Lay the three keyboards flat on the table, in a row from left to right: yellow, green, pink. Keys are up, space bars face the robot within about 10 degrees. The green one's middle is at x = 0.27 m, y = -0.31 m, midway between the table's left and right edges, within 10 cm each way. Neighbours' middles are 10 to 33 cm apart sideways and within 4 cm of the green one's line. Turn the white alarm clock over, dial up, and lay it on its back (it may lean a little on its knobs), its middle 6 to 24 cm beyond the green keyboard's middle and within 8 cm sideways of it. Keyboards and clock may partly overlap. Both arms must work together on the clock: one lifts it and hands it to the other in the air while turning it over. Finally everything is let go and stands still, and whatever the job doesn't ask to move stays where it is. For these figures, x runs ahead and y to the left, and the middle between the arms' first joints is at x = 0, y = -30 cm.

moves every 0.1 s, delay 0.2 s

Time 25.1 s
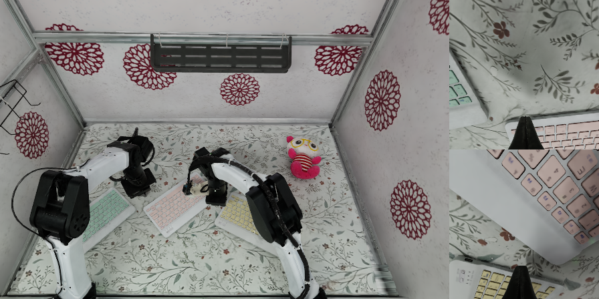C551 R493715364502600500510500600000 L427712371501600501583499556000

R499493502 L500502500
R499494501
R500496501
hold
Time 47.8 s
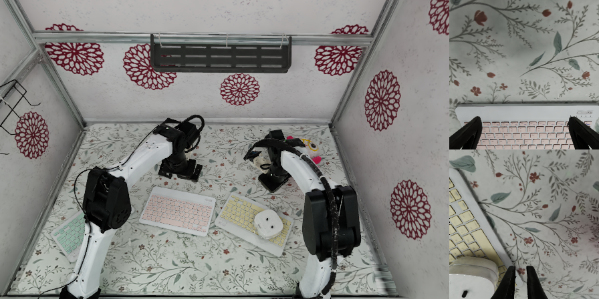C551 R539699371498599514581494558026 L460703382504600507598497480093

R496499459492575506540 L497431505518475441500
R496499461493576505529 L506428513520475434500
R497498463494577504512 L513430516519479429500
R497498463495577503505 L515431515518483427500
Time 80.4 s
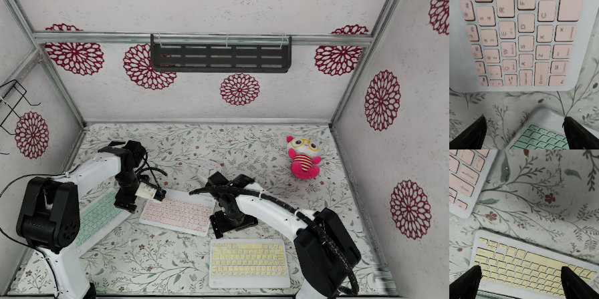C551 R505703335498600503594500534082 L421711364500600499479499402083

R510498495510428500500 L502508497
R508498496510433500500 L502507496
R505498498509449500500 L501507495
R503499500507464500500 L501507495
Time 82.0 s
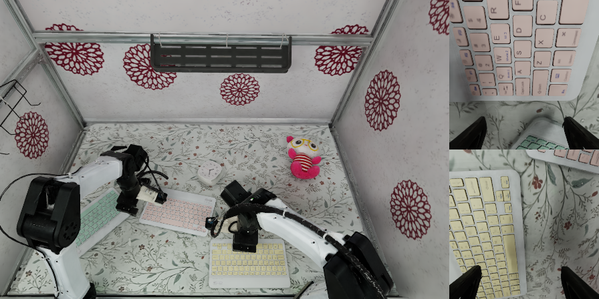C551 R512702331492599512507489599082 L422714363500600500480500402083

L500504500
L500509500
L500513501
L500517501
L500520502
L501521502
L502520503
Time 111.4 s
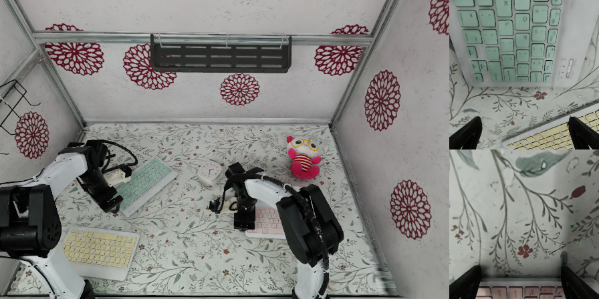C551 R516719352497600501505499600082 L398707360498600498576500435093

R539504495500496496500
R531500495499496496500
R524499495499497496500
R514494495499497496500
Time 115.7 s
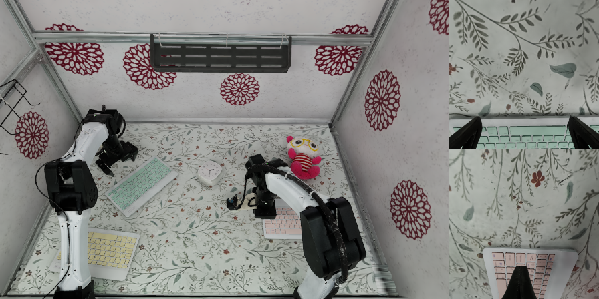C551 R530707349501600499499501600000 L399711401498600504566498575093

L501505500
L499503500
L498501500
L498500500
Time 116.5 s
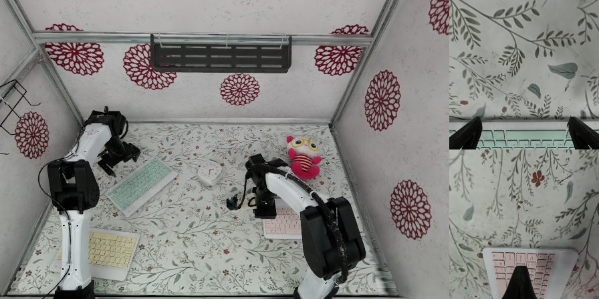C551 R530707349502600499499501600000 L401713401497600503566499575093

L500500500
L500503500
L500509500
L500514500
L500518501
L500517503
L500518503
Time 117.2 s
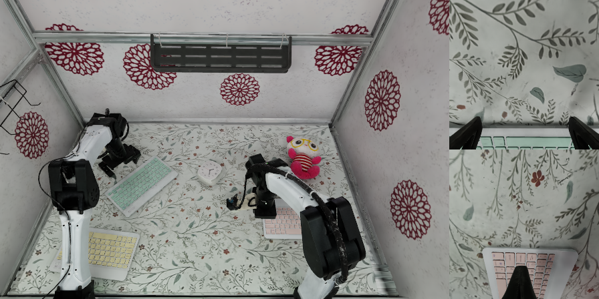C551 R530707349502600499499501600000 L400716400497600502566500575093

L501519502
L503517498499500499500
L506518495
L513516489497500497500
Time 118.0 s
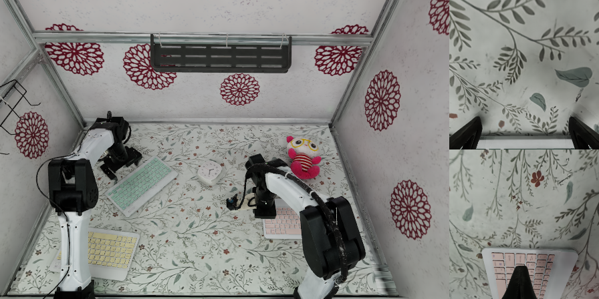C551 R530707349502600499499501600000 L401719401494600506566499575093

L544510462493498492500
L543511463494498493500
L542513463494498493500
L541511464494497493500
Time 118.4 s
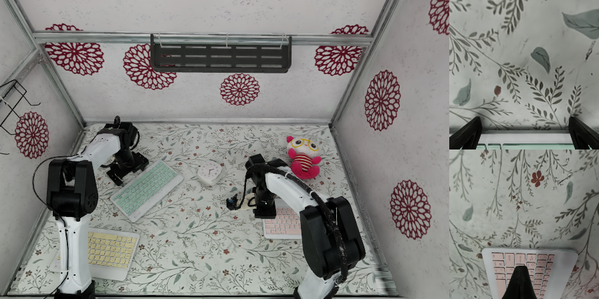C551 R530707349502600499499501600000 L409719393494600506566500575093

L547510461494497492500
L549510454493497493500
L548509459493497493500
L540507464494496493500
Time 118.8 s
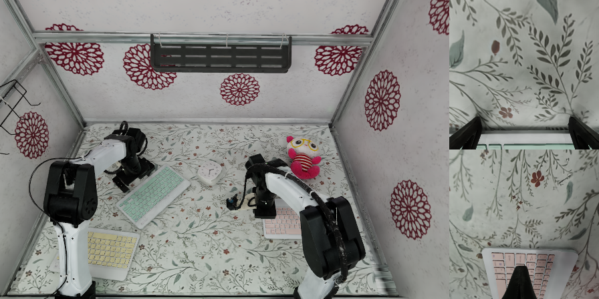C551 R530707349502600499499501600000 L417719386494600506565499576093

L538505463494496493500
L539504463494496493500
L540502464494496493500
L539500464494496493500
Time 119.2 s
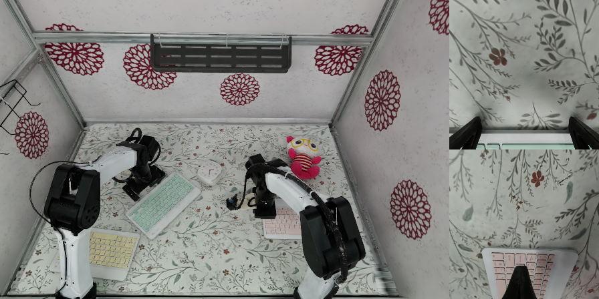C551 R530707349502600499499501600000 L428719378494600506564500577093

L538502465495497494500
L537499465495497494500
L536501466495497495500
L536499467496497495500
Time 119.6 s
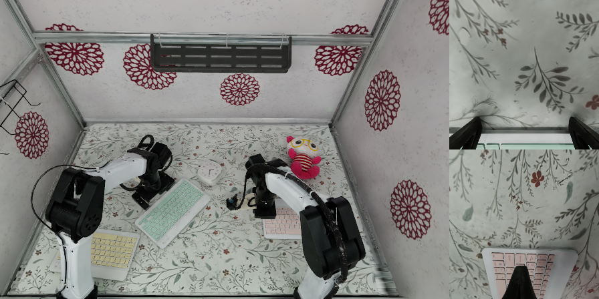C551 R530707349502600499499501600000 L437719370495600505563500578093

L535498467496497495500
L535498466496497495500
L534500467496496495500
L531499469496496495500
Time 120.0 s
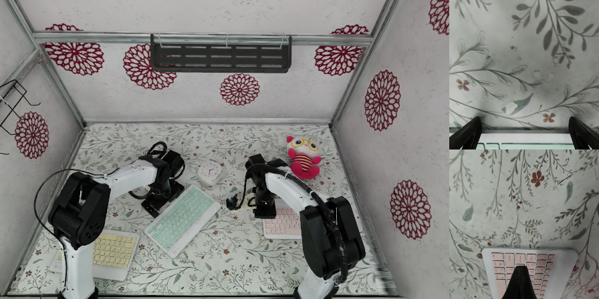C551 R530707349502600499499501600000 L447719363495600504562500578093

L529498471496496496500
L523496477496497496500
L517492481496497496500
L507485488497497496500
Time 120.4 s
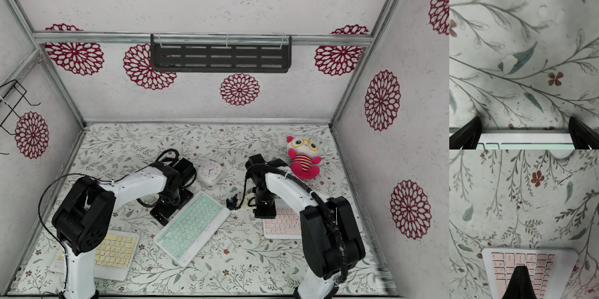C551 R530707349502600499499501600000 L455719356496600504561500579093

L500480494497498497500
L496475497497499497500
L494470500498499497500
L496472502499500496500
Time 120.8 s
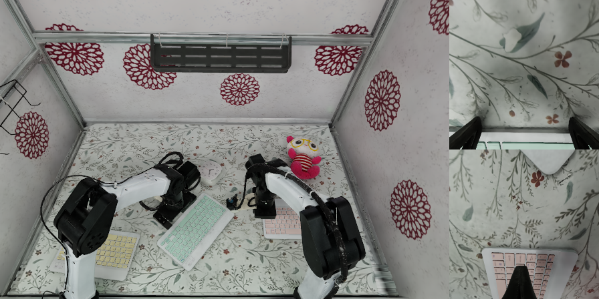C551 R530707349502600499499501600000 L457718353496600502560501580093

L495475503500500496500
L498479501500501497500
L499483500501501497500
L501485501501501497500
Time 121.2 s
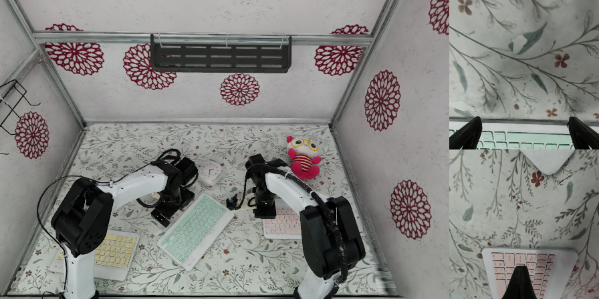C551 R530707349502600499499501600000 L456715354497600499559502581093

L501487502501501497500
L500500500500500500500
hold
hold
hold
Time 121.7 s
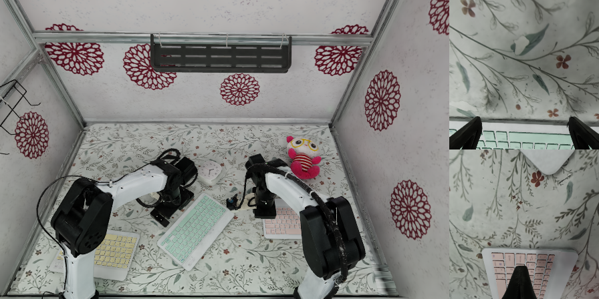C551 R530707349502600499499501600000 L456715354497600499559503581093

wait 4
R496500499500501500500 L499497499
R491501499 L499495499
R472504497500505500500 L499488499
R455507496501509501500 L499481499
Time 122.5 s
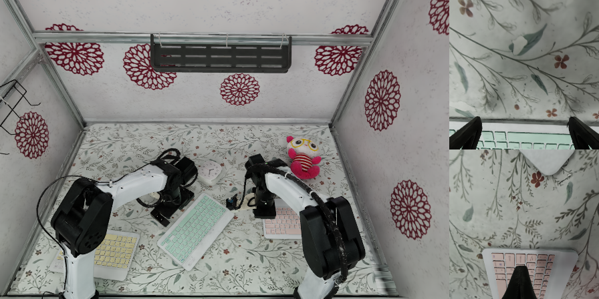C551 R530707349502600499499501600000 L456715354497600499559502581093

R446509495503511501500 L494477494500508499460
R446508497504514502500 L490475489501516498460
R464507501504513502500 L478478475501533498460
R479507505504511503500 L467483464500546497460
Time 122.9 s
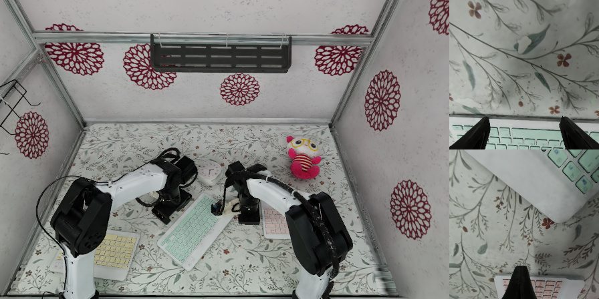C551 R518710346503600497501503600000 L455714353496600498560504580076

R491504507503508503500 L466491464500549497460
R496502507503505502500 L473498472502548495474
R498502504502503501500 L488504487503535495491
R499502503 L497509496503524495500
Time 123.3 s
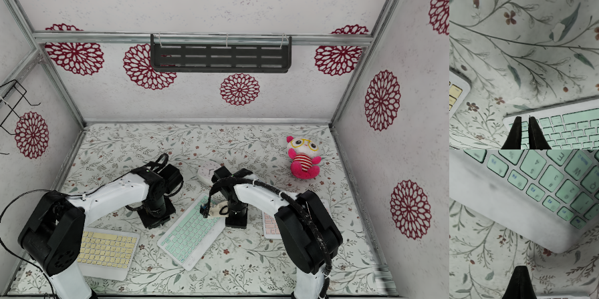C551 R509713345502600500510500599000 L444710341495600497586506551005

R500502502 L504507505503513495500
R501502502 L505505506503507495500
R501502502 L504502506503504496500
R502502501 L503501504502502496500
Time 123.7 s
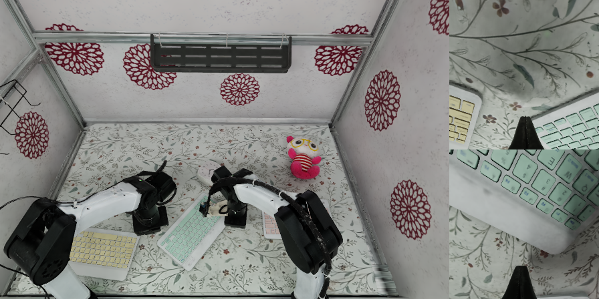C551 R508713345501600501512499599000 L441713337496600498596504529000

L502500503501501497500
L502499502501500497500
L502499502
L502499502
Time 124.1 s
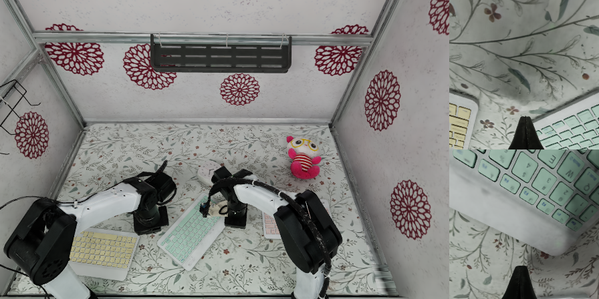C551 R509714345501600501512499599000 L442714338497600499596503527000

L502498502
L502498501
L501498500
L501498500
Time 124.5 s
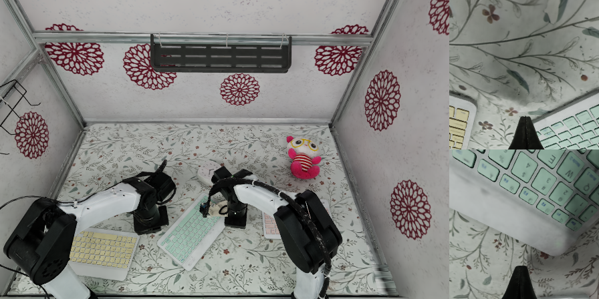C551 R509714345501600501512499599000 L442714338499600499596501527000

L500498500
L500497501
L500498501
hold
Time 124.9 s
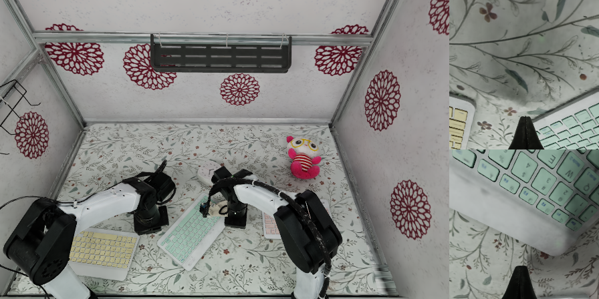C551 R509714345501600501512499599000 L442714338500600499596501527000

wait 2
R500500500 L500501500
R500503500 L500504500
R500508501 L500509500
R500513501 L500513500
R500517501 L500518500
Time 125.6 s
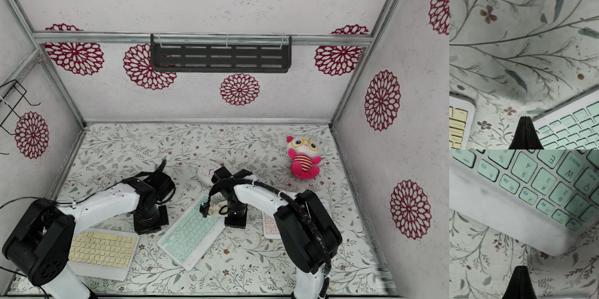C551 R509714346501600501512499599000 L442714338500600500596500527000

R500521501 L501521501
R498520503 L502522500499501501500
R496519504 L503521499
R493513507500499501500 L507518496499504501500
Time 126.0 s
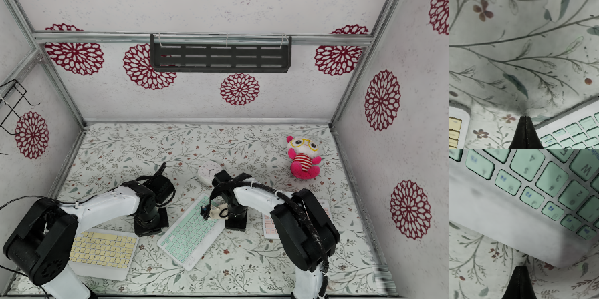C551 R509718345502600501512499599000 L442717338501600501596499527000

R491512509 L509516491499505501500
R492510511 L512514487499507501500
R492508513 L516512482498509501500
R495508513501501501500 L520511475497512500500
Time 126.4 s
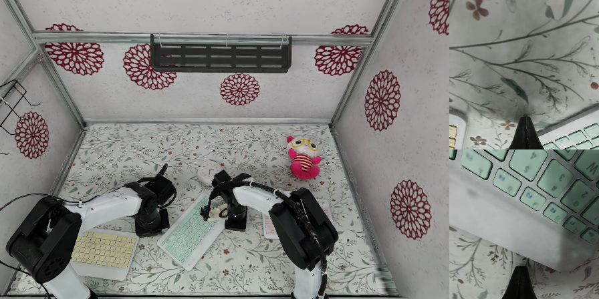C551 R509719345502600500512500599000 L442719338500600501596500527000

R499507513501502501500 L521510470496513500500
R502506514500503501500 L524509465495514500500
R503505516500504501500 L527509462496517501500
R504506516501503500500 L525508464494515501500
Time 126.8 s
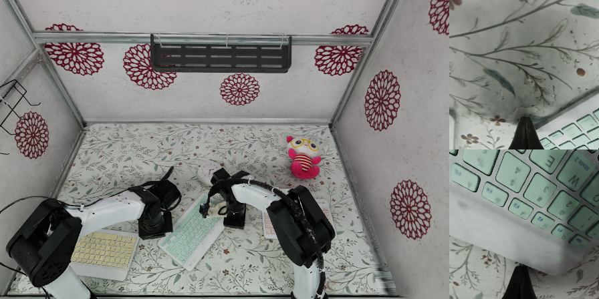C551 R508719347502600500513500599000 L446719335499600505598500518000

R503506515501503500500 L521508469495513501500
R502507515 L522509470495513501500
R502507517500503500500 L522508471495512501500
R501506517 L523510473495512501500
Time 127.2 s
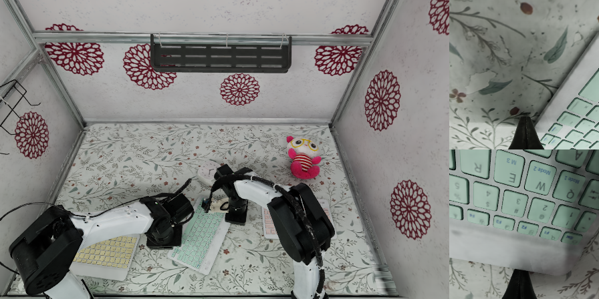C551 R509719351500600500517500599000 L454719327500600505600500501000

R501504517500502500500 L525511475495512501500
R499504517 L527510477496511501500
R499505517500501499500 L529509478496511502500
R497505517500501500500 L530511479496511502500
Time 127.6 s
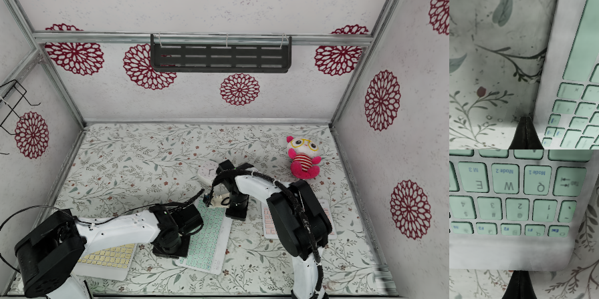C551 R510719354500600500520500598000 L460719321500600504600501490000

R496507516 L531508480496510502500
R493506516499500502500 L532506482498509501500
R490505516498499503500 L533507483499508501500
R487504515497498505500 L533509486501507502500
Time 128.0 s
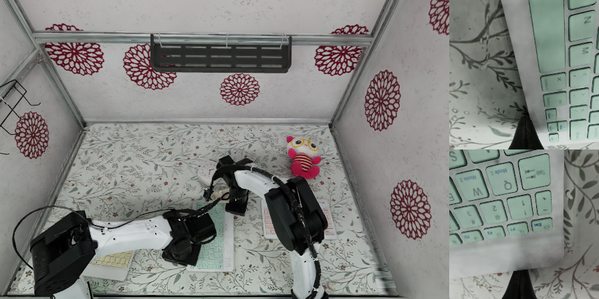C551 R510719359501600501522499598000 L468719316498600504597503477000

R485503513496497506500 L533511489502506502500
R481505510496496507500 L533510491503505501500
R478506509495496507500 L533509492503505500500
R474508506494494508500 L534508493503504498500
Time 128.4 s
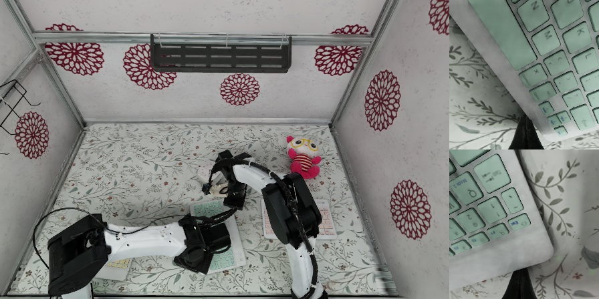C551 R508719364499600500522500597000 L477719312497600506595505468000

R471507504494494509500 L535507495502504496500
R467506499493492509500 L535509497500503493500
R464505494492491509500 L536509499499503492500
R459505487492490509500 L537509500497503490500
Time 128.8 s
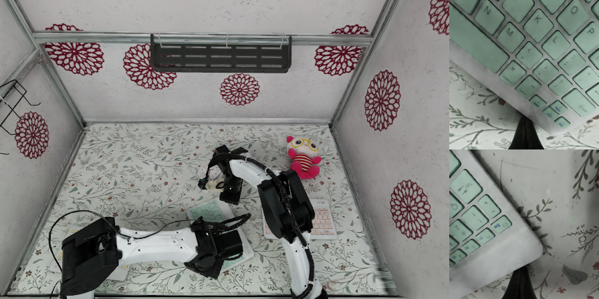C551 R503719369494600498520503598000 L485719310499600508593504464000

R457507480492489509500 L538511501496503489500
R459509473491489508500 L536513501495504489500
R461507471490489508500 L535514502495504490500
R465506469490490507500 L531514503497503491500
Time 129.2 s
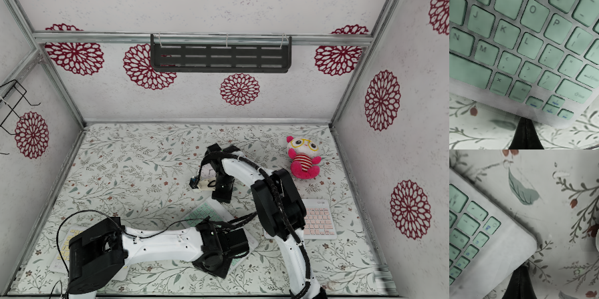C551 R494719368488599495513506599000 L492719310507600505592496462000

R468505468490490506500 L528512505498502492500
R475503471492491505500 L519511503499502494500
R481498475493493505500 L513508501500501495500
R490488482496495505500 L501499497500501497500
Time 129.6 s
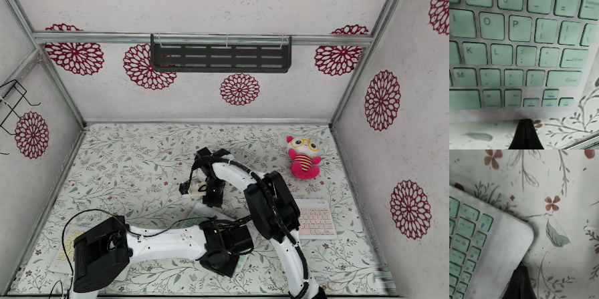C551 R485719363484598491505510599000 L499719310515599501590487460000

R496480489498497506500 L489493493
R499472492500497507500 L481486489
R500464495502498508500 L478481487
R499466497503498508500 L484483488
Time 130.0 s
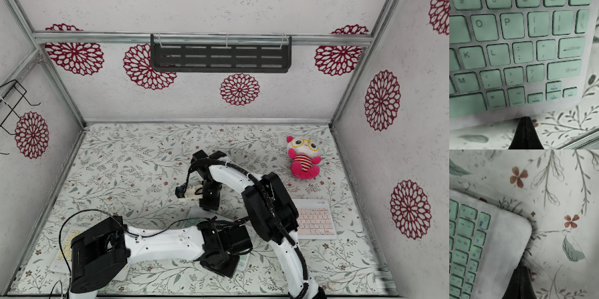C551 R483718360483598488501512599000 L499718310518598501590484459000

R500472499503498507500 L488490490
R500482498501498505500 L493498493
R499491497500498504500 L496504494
R498494496500498503500 L499505495
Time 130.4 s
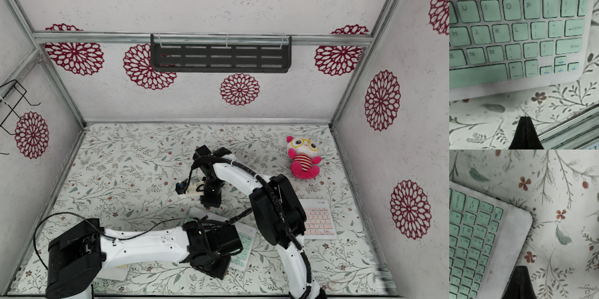C551 R483711360478597491500509600000 L494712307520598501590483459000

R497495497500498503500 L500505496
R500500500500500500500 L500500500
R500500500 L500500500
hold
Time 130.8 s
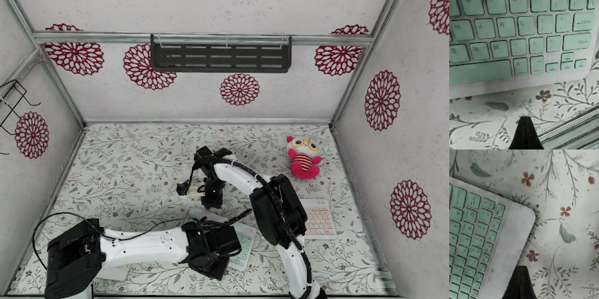C551 R484712359479597490500510600000 L492713307518598501590484459000

L501500498
L501500498
L501500498
hold
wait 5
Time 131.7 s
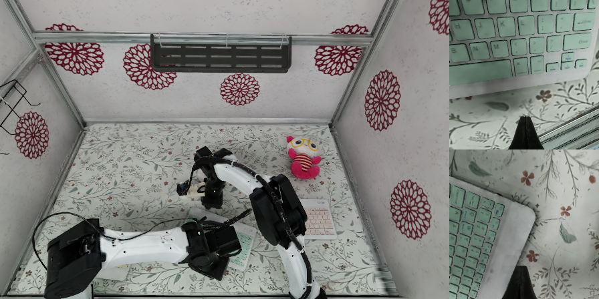C551 R484712359479597490500510600000 L492713307518598501590484459000

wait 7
R500497500 L500496500
R500496500 L500493500
R499492500 L500481501
R500487500 L501469502
R500486500500500500540 L485459510503504498500
R499484501500500501540 L466455516504507499500
R498486502501500501540 L422462516506513501500
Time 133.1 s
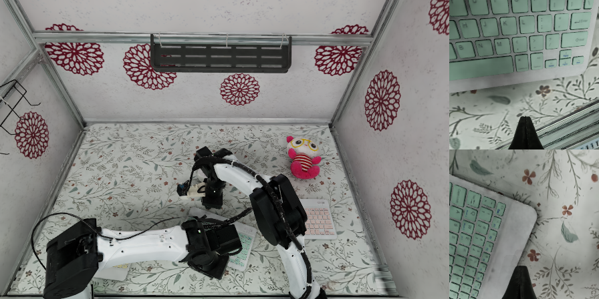C551 R485712359480597490500511599007 L492709307518598501590484459000

R498489502501500501540 L387474513507518505500
R498491502501500501540 L385491512508523508500
R498491502501500501528 L406497516509527509500
R498491502501500501512 L438503528509531510500
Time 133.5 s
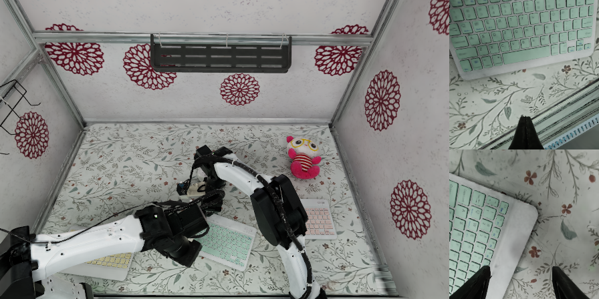C551 R485710358480597490500511599072 L469696313521598506586485451000

R498492502501501501505 L453507536508532512500
R498495492499509499500 L455506536508533512500
R498498482497517496500 L452505532507533512500
R500502462493534492500 L447503519506532512500
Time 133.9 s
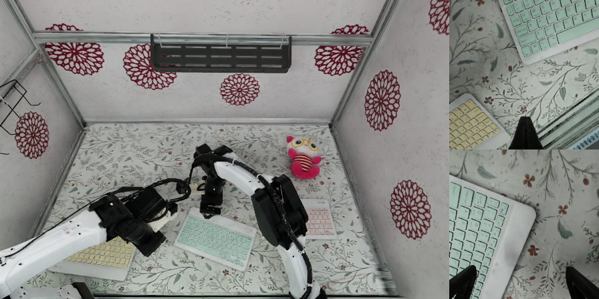C551 R484708359479597491501510600092 L447695322516598510573495432000

R501506447491548488500 L442504507505532512500
R504508438491560485500 L450510495503528511500
R507507440493569484500 L459514489502524509500
R512507444496574485500 L477518491500518507500
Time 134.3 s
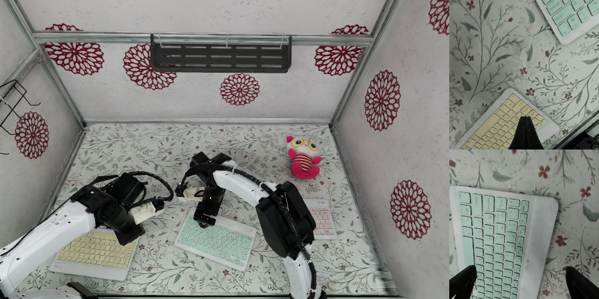C551 R484706349481598490524515596092 L432696330510599513557506418000

R516508447498577485500 L487519496500512504500
R520509450500579486500 L495514501500507502500
R522509452502580487500 L498509504501504501500
R523511459504576489500 L499505505
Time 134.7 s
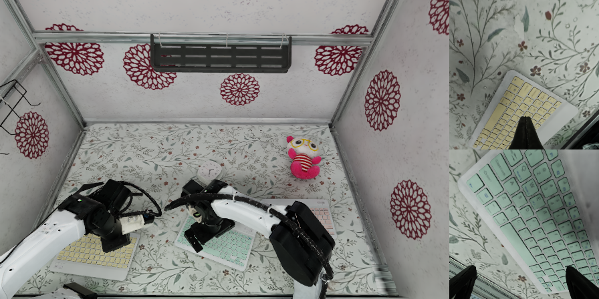C551 R487706325490599491583513555092 L422700326505599512540509409000

R524512464506571490500 L499505504
R519518479506555492500 L499505502
R514522491506540494500 L499505502
R508524501505525495500 L499505501
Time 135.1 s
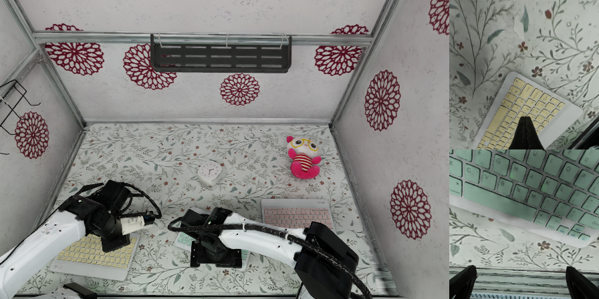C551 R493707309496600495600504493092 L422701327505599513537510408000

R505523504505514496500 L499503501
R503518505504508497500
R504516504504504496500
R505514504503502495500
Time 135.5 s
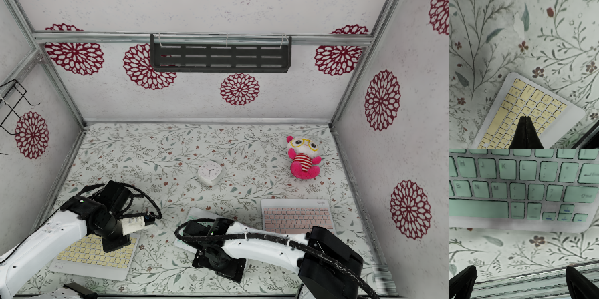C551 R494710307497600498595502468092 L422702327504599513537510408000

R506513503503501495500
R507513502502501495500
R507513502502501494500
R507512502502500495500
